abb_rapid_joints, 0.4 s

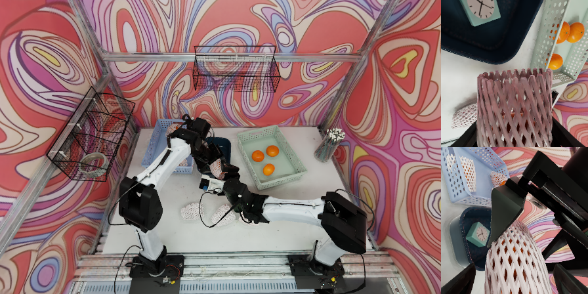R joints 62 97 55 24 38 -53, 308 62 196, 90 37 -23, 36 -32 88, 81. L joints -26 103 97 -64 23 -53, 344 74 192, 12 -49 -86, 38 -78 50, 68. Camera -130 63 885, 63 0 -77, -1 -100 0
T_ROB_R: MoveAbsJ [61.8,96.6,54.5,23.9,38.4,-53.3], vmax, fine, tool0;
T_ROB_R: g_MoveTo 81.1;
T_ROB_L: MoveAbsJ [-25.8,103.1,96.9,-63.7,23.4,-52.7], vmax, fine, tool0;
T_ROB_L: g_MoveTo 67.6;

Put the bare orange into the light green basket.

T_ROB_R: MoveAbsJ [61.1,97.3,54.4,25.7,37.6,-54.2], vmax, fine, tool0;
T_ROB_R: g_MoveTo 80.4;
T_ROB_L: MoveAbsJ [-25.8,103.1,96.6,-63.6,23.5,-52.5], vmax, fine, tool0;
T_ROB_L: g_MoveTo 57.4;
